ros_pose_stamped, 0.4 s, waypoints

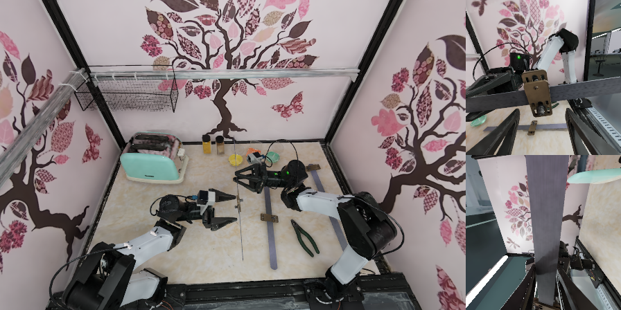R 296 21 283, 1 99 13, -2 13 -99, 27. L 188 45 262, -1 -99 11, -99 -1 -13, 65. Camera -147 64 889, 67 -3 -74, -3 -100 2
right_pose: {position: {x: 0.2961, y: 0.0209, z: 0.2832}, orientation: {x: -0.661, y: 0.010, z: 0.006, w: 0.750}}
right_gripper: {position: 0.0270}
left_pose: {position: {x: 0.1884, y: 0.0448, z: 0.2625}, orientation: {x: 0.438, y: -0.501, z: 0.558, w: 0.495}}
left_gripper: {position: 0.0652}

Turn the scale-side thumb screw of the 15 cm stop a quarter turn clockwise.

right_pose: {position: {x: 0.2963, y: 0.0212, z: 0.2832}, orientation: {x: -0.660, y: 0.012, z: 0.005, w: 0.751}}
right_gripper: {position: 0.0000}
left_pose: {position: {x: 0.1915, y: 0.0463, z: 0.2671}, orientation: {x: 0.620, y: -0.226, z: 0.271, w: 0.700}}
left_gripper: {position: 0.0657}
